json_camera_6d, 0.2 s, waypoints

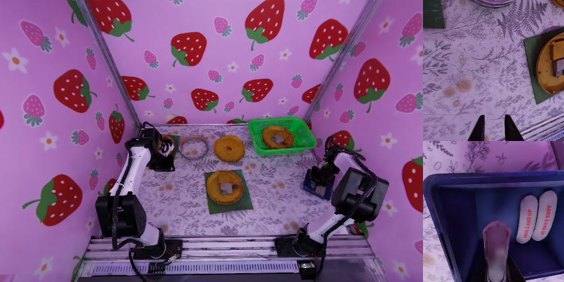R 525 218 878, -1 62 78, 83 44 -33, 19. L -191 132 805, 30 48 82, 94 -3 -33, 21. Camera 874, 0 -64 -77
{"right": {"position": [0.525, 0.218, 0.878], "rotation": [0.550, -0.651, 0.523, 0.835, 0.437, -0.335], "gripper": 0.019}, "left": {"position": [-0.191, 0.132, 0.805], "rotation": [0.130, -0.877, 0.462, 0.945, -0.032, -0.326], "gripper": 0.021}}

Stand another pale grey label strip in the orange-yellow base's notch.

{"right": {"position": [0.495, 0.197, 0.850], "rotation": [0.573, -0.664, 0.480, 0.817, 0.512, -0.266], "gripper": 0.012}, "left": {"position": [-0.183, 0.135, 0.803], "rotation": [0.286, -0.883, 0.372, 0.901, 0.116, -0.417], "gripper": 0.020}}
